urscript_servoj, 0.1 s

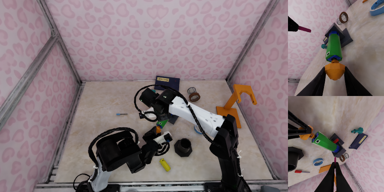R joints 50 120 115 -74 29 -54, 349 -20 176, 47 -18 -86, 87 22 43, 4. L joints -59 114 27 70 -36 38, 291 10 63, 90 -36 -25, -42 -56 -71, 43. Camera -108 85 871, 63 -1 -78, -1 -100 0
servoj([0.8680, 2.0859, 2.0004, -1.2898, 0.5098, -0.9396]) # right
rq_move(244) # right
servoj([-1.0335, 1.9837, 0.4689, 1.2260, -0.6201, 0.6563]) # left
rq_move(137) # left

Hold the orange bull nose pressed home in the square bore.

rq_move(255) # right
servoj([-1.0308, 1.9942, 0.4804, 1.2409, -0.6281, 0.6624]) # left
rq_move(255) # left
